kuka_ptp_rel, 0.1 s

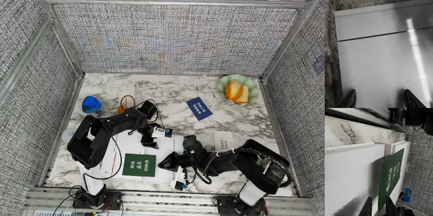R joints 51 97 26 36 -39 -113, 145 36 59, -8 89 -45, -4 45 89, 18. L joints -30 107 64 -37 26 66, 271 61 38, -8 -46 -88, -99 16 1, 61. Camera -132 24 933, 56 2 -83, 4 -100 0

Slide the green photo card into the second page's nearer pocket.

R: PTP_REL {A1 -0.99, A2 -2.86, A3 -2.12, A4 -1.02, A5 0.89, A6 0.37}
R: GRIP(19.9)
L: PTP_REL {A1 -0.55, A2 -1.98, A3 0.34, A4 -2.66, A5 -0.97, A6 -1.14}
L: GRIP(61.7)
